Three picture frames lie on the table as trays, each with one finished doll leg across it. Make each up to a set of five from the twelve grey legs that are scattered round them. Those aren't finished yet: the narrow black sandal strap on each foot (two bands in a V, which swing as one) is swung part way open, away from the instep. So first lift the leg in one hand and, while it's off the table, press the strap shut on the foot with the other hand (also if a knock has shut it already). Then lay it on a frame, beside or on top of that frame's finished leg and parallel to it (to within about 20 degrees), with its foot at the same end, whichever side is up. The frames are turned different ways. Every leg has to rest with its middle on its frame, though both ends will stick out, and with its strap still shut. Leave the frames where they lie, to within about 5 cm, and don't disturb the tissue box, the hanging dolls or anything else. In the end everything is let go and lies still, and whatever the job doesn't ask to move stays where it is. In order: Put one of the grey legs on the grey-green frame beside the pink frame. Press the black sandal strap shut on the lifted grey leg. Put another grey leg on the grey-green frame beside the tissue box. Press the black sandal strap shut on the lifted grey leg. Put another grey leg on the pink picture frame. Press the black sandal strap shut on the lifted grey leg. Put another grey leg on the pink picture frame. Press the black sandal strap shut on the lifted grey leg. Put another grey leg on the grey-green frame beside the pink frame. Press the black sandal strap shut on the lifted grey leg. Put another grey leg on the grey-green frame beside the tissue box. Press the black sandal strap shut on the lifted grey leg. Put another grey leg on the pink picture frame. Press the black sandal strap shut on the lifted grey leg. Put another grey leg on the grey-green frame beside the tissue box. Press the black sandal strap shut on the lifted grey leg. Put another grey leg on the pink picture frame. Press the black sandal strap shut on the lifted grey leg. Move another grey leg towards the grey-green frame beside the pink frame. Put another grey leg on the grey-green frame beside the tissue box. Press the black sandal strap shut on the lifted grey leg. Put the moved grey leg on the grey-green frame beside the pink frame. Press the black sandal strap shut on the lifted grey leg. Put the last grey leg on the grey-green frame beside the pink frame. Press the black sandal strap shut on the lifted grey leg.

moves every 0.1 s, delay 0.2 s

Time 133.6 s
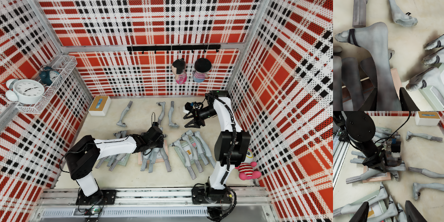C551 R522664358419559500498497600053 L487709352535578552593473477029

L493505505503496501490
L493506505502496501490
L494505503502497501490
L497503503502497501490
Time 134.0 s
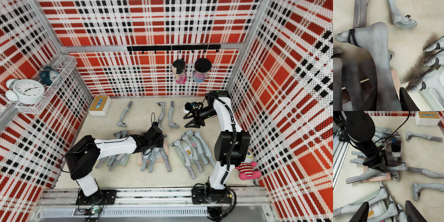C551 R522664358419559500498497600053 L486709353535577554594473478029

L498500503
hold
hold
hold
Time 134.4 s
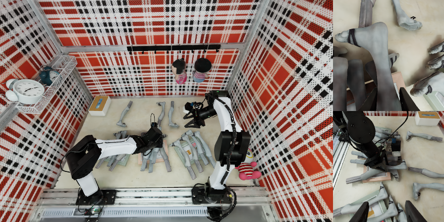C551 R522664358419559500498497600053 L485710354533576556595474480029

hold
hold
L501500499499501500515
L501500499499501500515
L501500499499501500513
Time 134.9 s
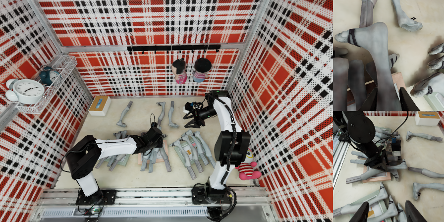C551 R522664358419559500498497600053 L485710354532576556595474480030

hold
hold
hold
L493496492497502503500
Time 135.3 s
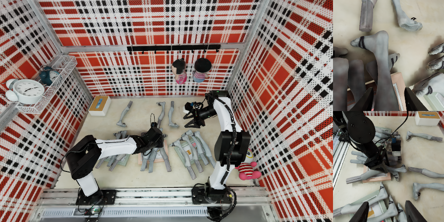C551 R522664358419559500498497600053 L485710354532576556595474480043

L484492485494502506500
L478471485495505506510
L477448489498508504510
L464446512500507503505
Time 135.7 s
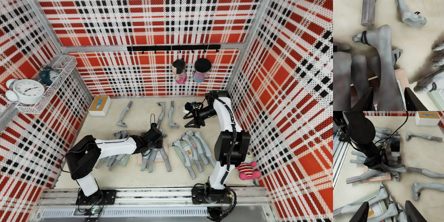C551 R522664358419559500498497600053 L482710351530580552595478480047

L450459531499505505500
L435487541495504509500
L430505539492505512500
L435512536491507512500
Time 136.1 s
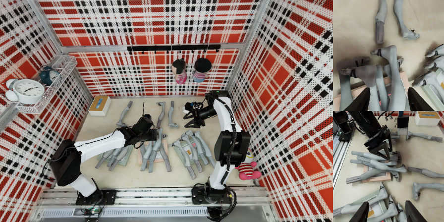C551 R522664358419559500498497600053 L469694362529579553595478480052

L440515537491507512500
L442516539490507511500
L442515540490507511500
L442514541490506510500
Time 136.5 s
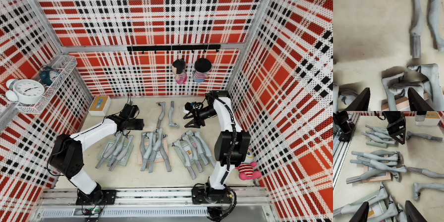C551 R522664358419559500498497600053 L448697378520586547598487483052

L442514540491506510500
L448513538491506509500
L453511536492506508500
L460512534494505507500
